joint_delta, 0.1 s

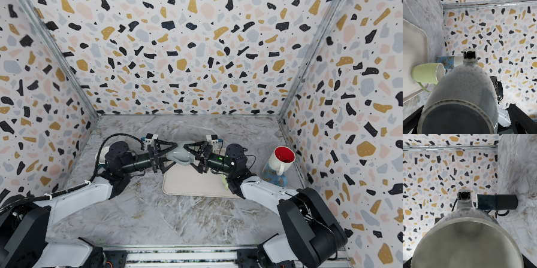R joints 26 87 39 47 -43 91, 316 -19 230, 36 93 -3, -2 -2 -100, 80. L joints -24 85 39 41 47 -86, 312 31 235, 33 -94 -4, 2 -4 100, 94. Camera -59 -55 792, 64 -2 -77, -1 -100 2

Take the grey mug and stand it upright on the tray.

R466469489463467479459 L563448469471556505501
